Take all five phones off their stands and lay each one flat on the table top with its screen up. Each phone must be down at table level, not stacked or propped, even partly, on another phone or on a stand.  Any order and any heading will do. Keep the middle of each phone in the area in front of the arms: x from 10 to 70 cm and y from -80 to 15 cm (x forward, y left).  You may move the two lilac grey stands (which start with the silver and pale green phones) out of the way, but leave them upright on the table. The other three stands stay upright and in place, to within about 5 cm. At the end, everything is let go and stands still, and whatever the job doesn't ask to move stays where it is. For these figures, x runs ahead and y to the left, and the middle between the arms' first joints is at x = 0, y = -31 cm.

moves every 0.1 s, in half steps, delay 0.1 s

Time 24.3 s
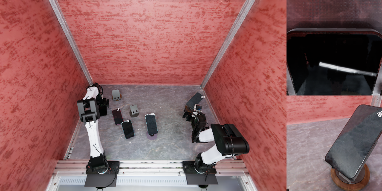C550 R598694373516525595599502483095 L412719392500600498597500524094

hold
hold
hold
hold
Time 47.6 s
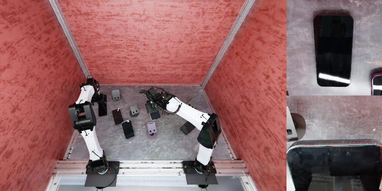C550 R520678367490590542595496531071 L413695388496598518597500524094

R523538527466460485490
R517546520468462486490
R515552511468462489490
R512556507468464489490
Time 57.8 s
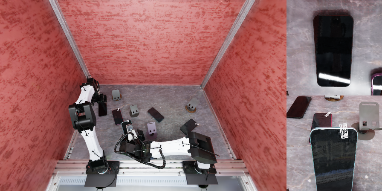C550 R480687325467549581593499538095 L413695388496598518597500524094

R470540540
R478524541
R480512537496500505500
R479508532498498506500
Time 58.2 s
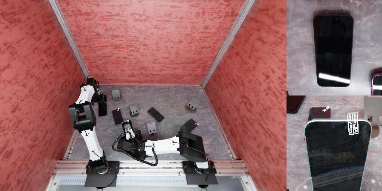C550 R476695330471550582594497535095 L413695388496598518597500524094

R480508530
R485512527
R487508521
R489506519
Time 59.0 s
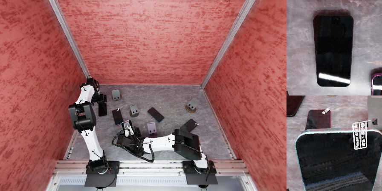C550 R474698335471550582594499535095 L413695388496598518597500524094

R492502511
R491500508
R492500507
R494500508
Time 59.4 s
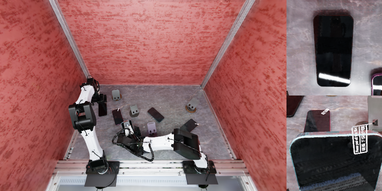C550 R474699336470550582594499535095 L413695388496598518597500524094

R494500508
R495500506
R496500505
hold
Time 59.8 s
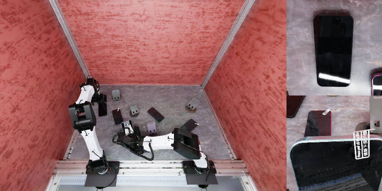C550 R473699337469550581593499536095 L413695388496598518597500524094

hold
hold
hold
hold
R502500501500500500463
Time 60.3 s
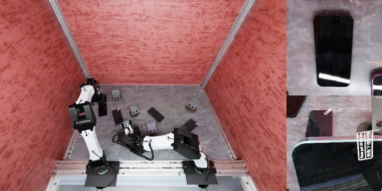C550 R473699337468550581593500537095 L413695388496598518597500524094

R502500501500500500463
R502500501500500500481
R501500498500500500487
R501500498500500500487
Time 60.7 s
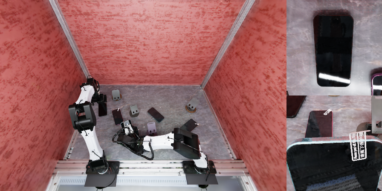C550 R473699337469550581593500536071 L413695388496598518597500524094

R501500498500500500487
R500488503
R497478508
R495460514
R495442521
R504422515500502500490
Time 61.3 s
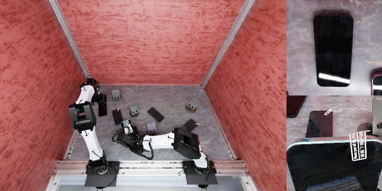C550 R472698338468551580593499537071 L413695388496598518597500524094

R516408505
R541406488494502498490
R561398475489504502490
R573406472483506503490
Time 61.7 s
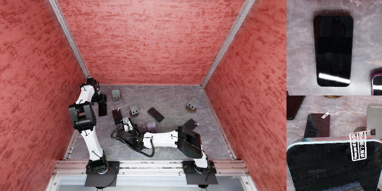C550 R475692339471554579593496537071 L413695388496598518597500524094

R581426470479508502490
R591458470474508498490
R599480471470508493490
R605494473467510491490
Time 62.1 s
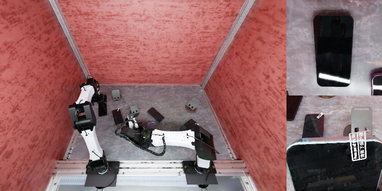C550 R484681335472561574594501535071 L413695388496598518597500524094

R605496473467510491490
R603498471467510491490
R604502470467510491490
R604504470467510491490
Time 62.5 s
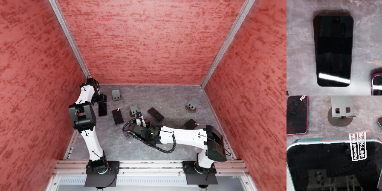C550 R496681332477573564595502531071 L413695388496598518597500524094

R604508470465508490490
R604510467465508490490
R602512466465508490490
R600516465465508490490
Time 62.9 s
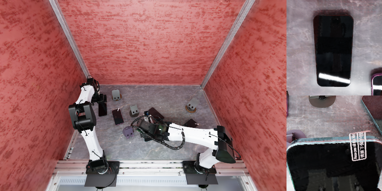C550 R509683330483583553596503527071 L413695388496598518597500524094

R600518465465508490490
R600520465464506488490
R600522462464506488490
R597526459464504488490
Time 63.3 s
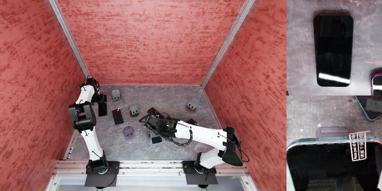C550 R522685328488591540598503521071 L413695388496598518597500524094

R595530458464502488490
R594536457462502487490
R591538457462500487490
R586542457462500487490
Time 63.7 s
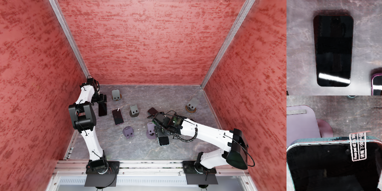C550 R533689326493596527599503516071 L413695388496598518597500524094

R583544454464500488490
R578550455465498490490
R573552454467498491490
R564558457472496494490
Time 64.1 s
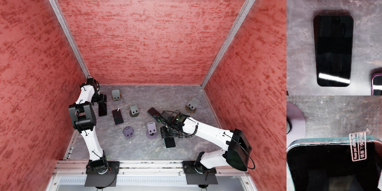C550 R545698323499599510599500512071 L413695388496598518597500524094

R556560461476496495490
R541562468484496498490
R529556474490496500490
R519548477493496500490
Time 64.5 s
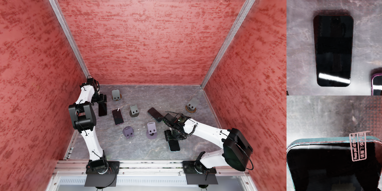C550 R553708320501600501599499511071 L413695388496598518597500524094

R514542481493496500490
R510538483493498500490
R513536482491498498490
R514532478492498497490
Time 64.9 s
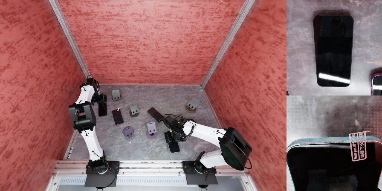C550 R553713320499600502599500512071 L413695388496598518597500524094

R514522478491498496490
R515522476491498496490
R515522476491498496490
R517526473489498495490
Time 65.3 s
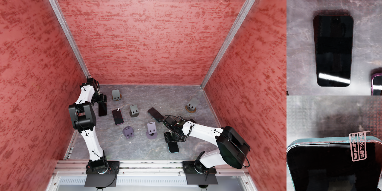C550 R553716321499600503599501513071 L413695388496598518597500524094

R517526473489500495490
R517520473489500495490
R517514473489500495490
R517508473489500495490
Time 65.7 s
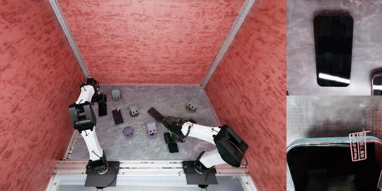C550 R553719321499600503599501513071 L413695388496598518597500524094

R519508471489500495490
R519508471489500495525
R519508471489500495525
R517508473489500495517
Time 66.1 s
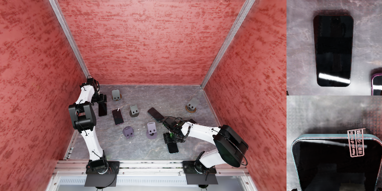C550 R553719320498600502599501513086 L413695388496598518597500524094

R517504477492500494500
R512502484494500495500
R507500490
R502498497
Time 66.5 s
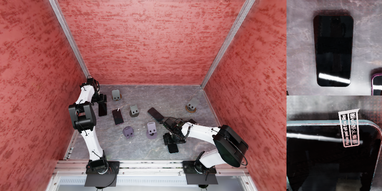C550 R555720318501600499599500513095 L413695388496598518597500524094

hold
hold
hold
hold
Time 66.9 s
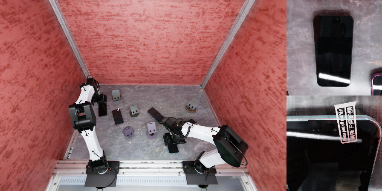C550 R556720317501600498599499513095 L413695388496598518597500524094

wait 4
R499472502
R498444499
R498406493516500505500
R498382489531500505500
R508384476535500503500
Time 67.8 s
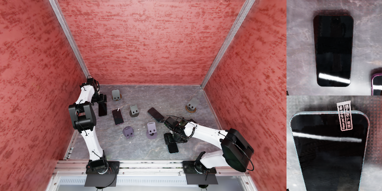C550 R555711317498600502599501513095 L413695388496598518597500524094

R513392475532504496500
R519436487520508493500
R518468499513508489500
R515492506507508490500
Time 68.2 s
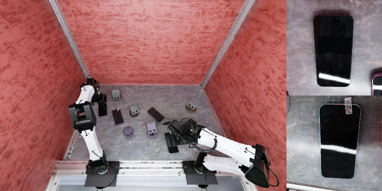C550 R554696312494598516599503516095 L413695388496598518597500524094

R507494510505506494500
R502494511505504496500
R499494512507502498500
R497494510506502499500
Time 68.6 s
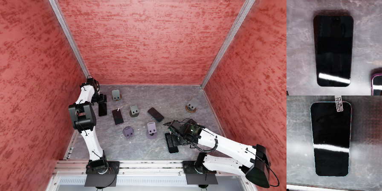C550 R556696312498599517599500513095 L413695388496598518597500524094

R496494509
R495496506
R496498502
hold
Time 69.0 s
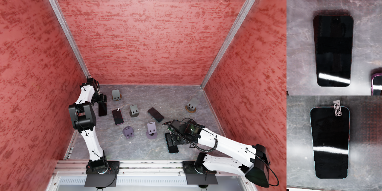C550 R556695313499598519599499513095 L413695388496598518597500524094

hold
hold
hold
hold
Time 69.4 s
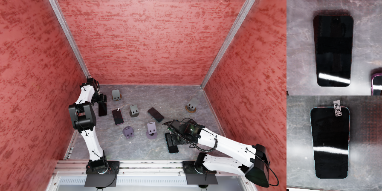C550 R556695313499598519599499513095 L413695388496598518597500524094

hold
hold
hold
hold
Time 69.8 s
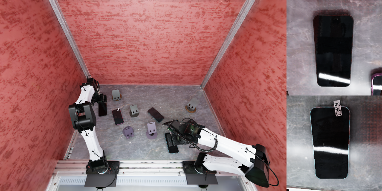C550 R556695313499598519599499513095 L413695388496598518597500524094

hold
hold
hold
hold
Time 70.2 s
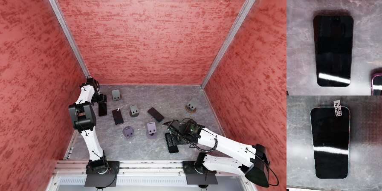C550 R556695313499598519599499513095 L413695388496598518597500524094

done
